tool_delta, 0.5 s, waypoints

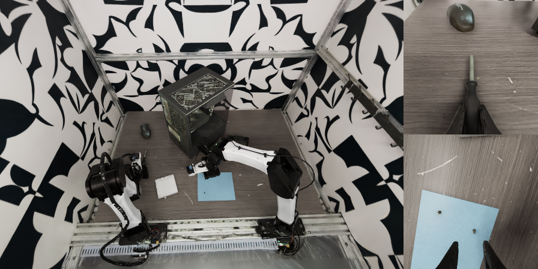R 30 806 349, -25 96 -9, -28 2 96, 30. L -321 874 438, 0 49 87, 100 -1 1, 19. Camera 887, 1 80 60, 100 -1 0

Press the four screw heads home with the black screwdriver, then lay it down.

R477509513497474505501 L499494499504502499481
